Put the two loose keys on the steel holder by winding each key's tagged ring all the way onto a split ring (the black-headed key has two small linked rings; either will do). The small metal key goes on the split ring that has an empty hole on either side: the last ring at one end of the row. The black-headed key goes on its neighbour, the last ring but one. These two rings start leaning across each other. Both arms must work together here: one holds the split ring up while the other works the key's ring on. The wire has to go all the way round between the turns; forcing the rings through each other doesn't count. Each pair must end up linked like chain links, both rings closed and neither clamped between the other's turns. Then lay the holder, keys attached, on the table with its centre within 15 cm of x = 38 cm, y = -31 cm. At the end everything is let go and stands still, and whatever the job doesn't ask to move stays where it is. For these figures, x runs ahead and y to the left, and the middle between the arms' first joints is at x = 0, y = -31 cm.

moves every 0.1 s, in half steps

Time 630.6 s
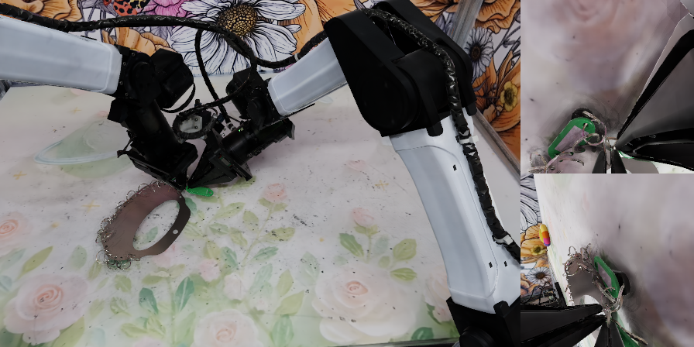C545 R465621370420553472550585518001 L464621368515599507583492445005

L496500496
L496500496
L496500496
L496500496
L496500496498500500508
L496500496
L496500498
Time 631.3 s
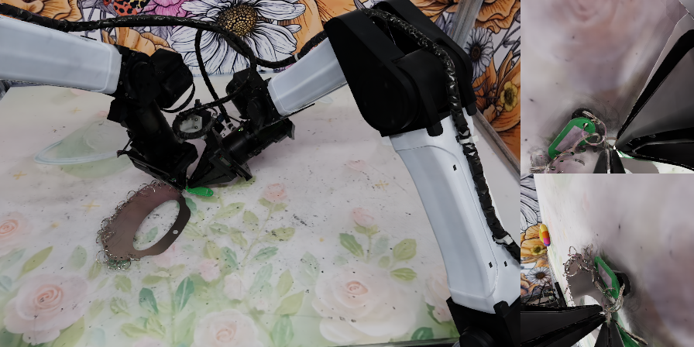C545 R465621370420553472550585518001 L464621368515599507583491444004

hold
hold
hold
hold
L496500498510500495500
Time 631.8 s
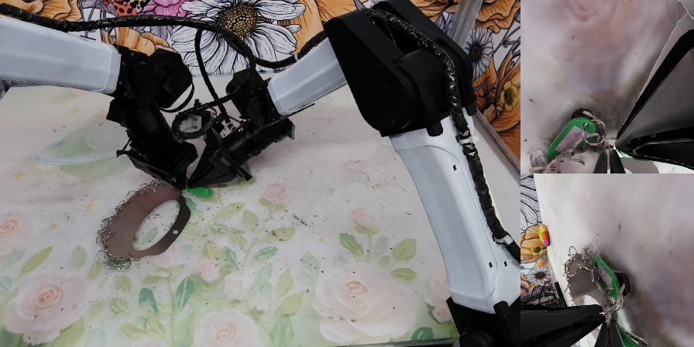C545 R465621370420553472549585519001 L464621368516599507583491444004

L496500498521498487500
L496500498529498484500
L498500498531498482500
L500500500533498480500
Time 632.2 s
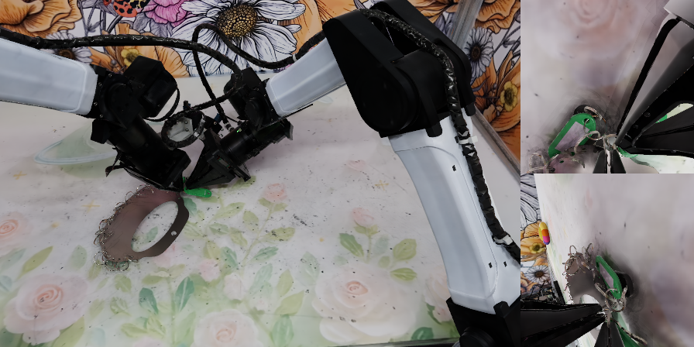C545 R464621369420553472549585520001 L464621367525594522582492444004

L500498502533498478500
R504500504 L502498504533498478500
R506502504 L502498504533498478500
R506502506496504498500 L502498504533496478500
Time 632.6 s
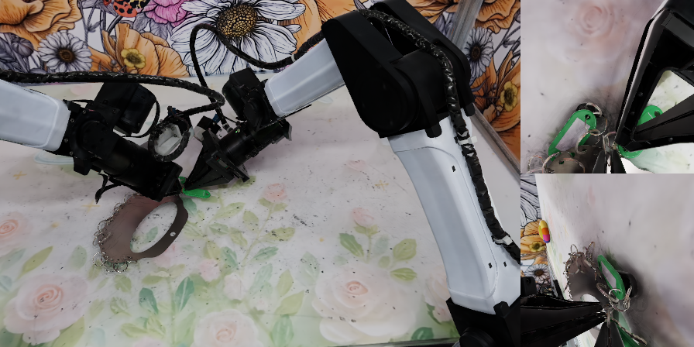C545 R464621368420553471549585521001 L463621367535586538581492442004

R506502506496506498500 L504498504533496476500
R508502506496506498500 L502496504533496476500
R506502506 L502496506535496476500
R506502506 L502496506535496476500
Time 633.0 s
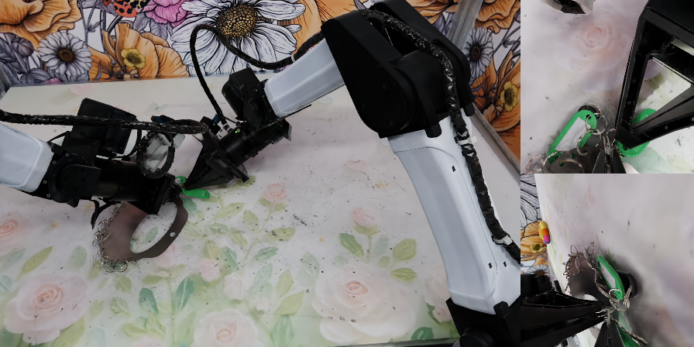C545 R464621368420553471549585519001 L463621366544573553581493442004

R506502506 L502496504533496476500
R506502506 L502496504533496476500
R506502506 L502498504533496476500
R506502508 L502496504523498481500
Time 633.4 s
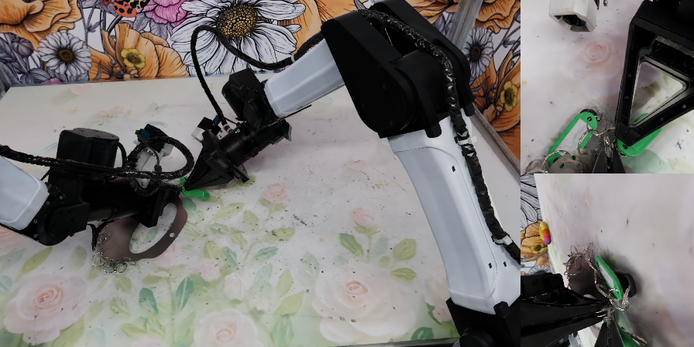C545 R464621368420552471549585518001 L463621366551558564581495441004

R506502506 L502496504513498487500
R506502506 L502498504506498492500
R506502506 L502498504504498494500
R506502506 L502498504
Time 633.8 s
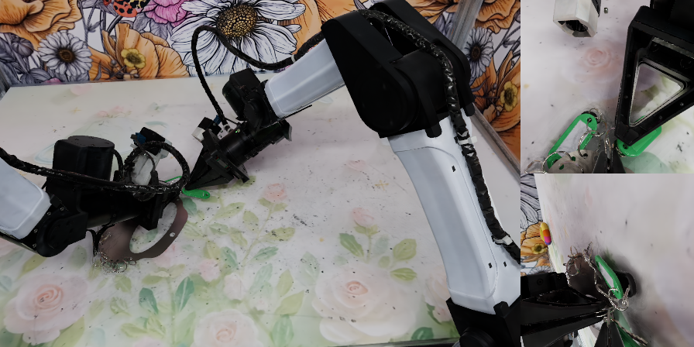C545 R464621368420552471549585518001 L463621366552554566581494441004

R506502506
R506502504
R506502504
R504502504
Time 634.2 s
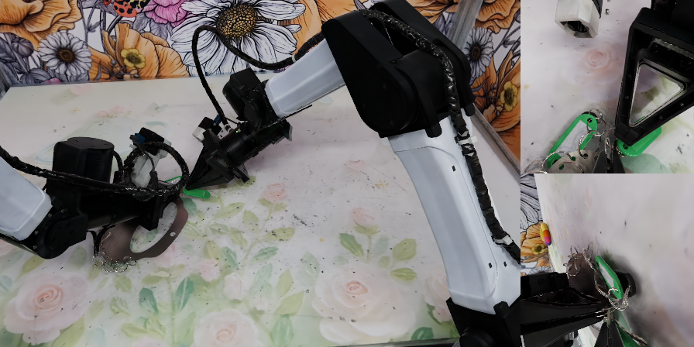C545 R464621369420552471549585518001 L463620366552553567581493442004

R504502504
R504502504
R504500504
R504500504
R504502504
R504502504
R504500504
R504496504502502506500 L500494500502502496505
R506494504499504512500 L502490502504506492500
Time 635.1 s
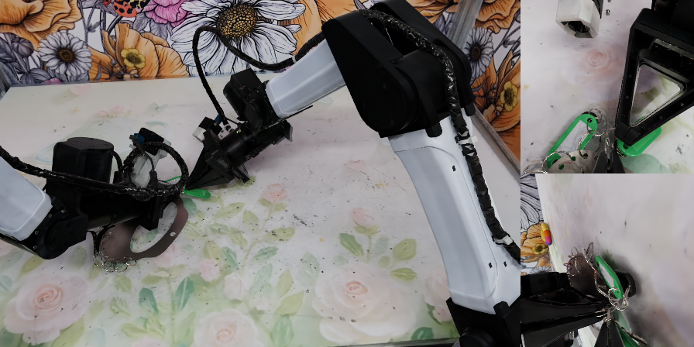C545 R464621369419551471548586518001 L463620366553552567581493441004

R506490504497506516500 L502484502509508488500
R504486504495508518500 L504480502511510487500
R504482506493510518500 L504478504513510487500
R504480506493512518500 L506474504513512487500
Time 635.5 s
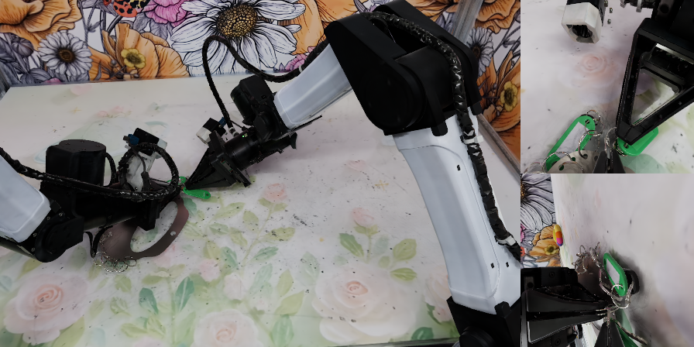C545 R464620368415545473542589516001 L463620366558549565578490438004

R504476508491512518500 L508472506515512487500
R506472508491512520500 L508468506515512487500
R506470508491512520500 L510466509517510489500
R508468508493510520500 L510462509519510489500
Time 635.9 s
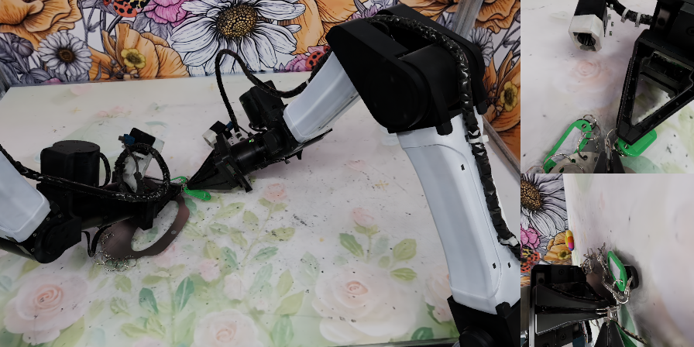C545 R465620368410537477535593510001 L463619366563544564575487435004

R507466510493510520500 L509460511521510489500
R507464512495510520500 L509456513521510489500
R507460512495510520500 L511454513523510489500
R507458514495510520500 L511450515523510489500
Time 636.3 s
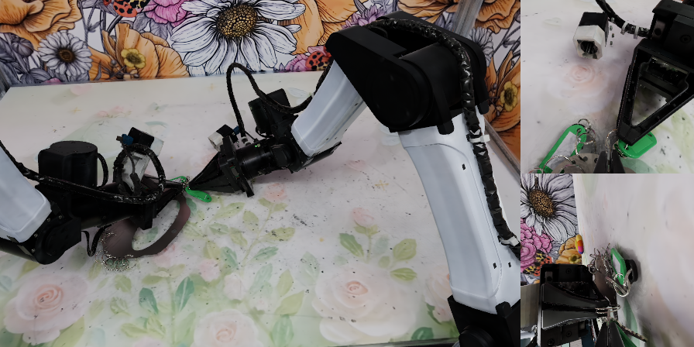C545 R466619368407530480530595505001 L464618366567541562572486432004

R509458517497510522500 L513448517525510489500
R509454519499510522500 L513446519525510489500
R509454521499508522500 L515446521525510489500
R509454521499508522500 L513446523525510491500
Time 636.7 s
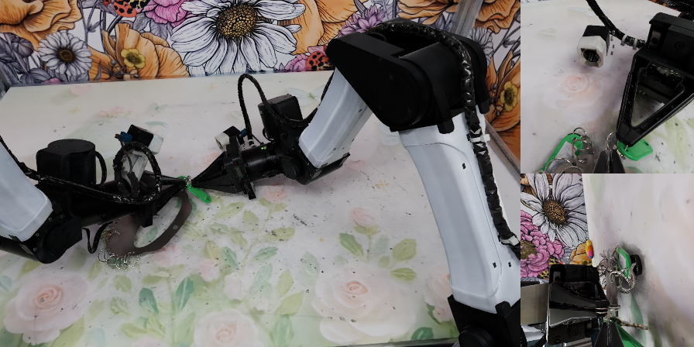C545 R467617368404523485523597498001 L465616367571536561569486429004

R509456519501508522500 L515446521525510491500
R509456517501506522500 L515446519525512491500
R507460516503504516500 L513450517522510493500
R503464516503502512500 L509454517522506495500
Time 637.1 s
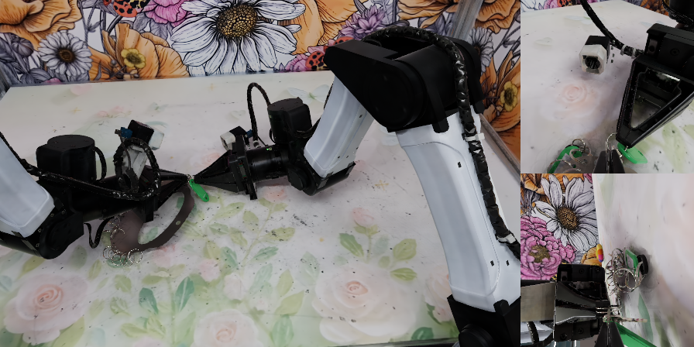C545 R469616369402517489518598495001 L467614368573534560566486427004

R503466512505500510500 L507458512520506495500
R501470512506498508500 L507460512520504495500
R501472510508498508500 L507462510518504497500
R501474510508498506500 L507464510518504497500
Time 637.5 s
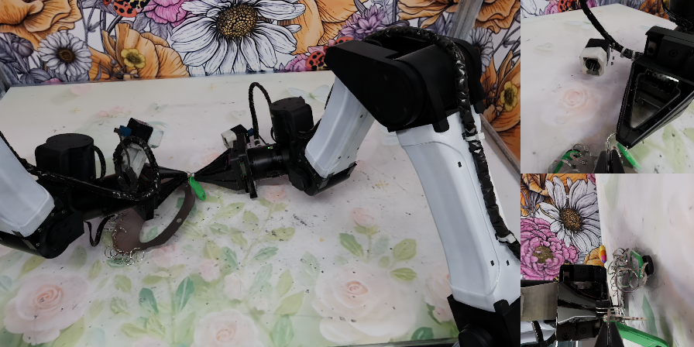C545 R469615370402516489516599495001 L467613368573532560566487426004

R501476510506498506500 L505468510516504497500
R500480508504498504500 L506472508512504497500
R500484506 L506476506510504497500
R498490502 L504482502506504496500
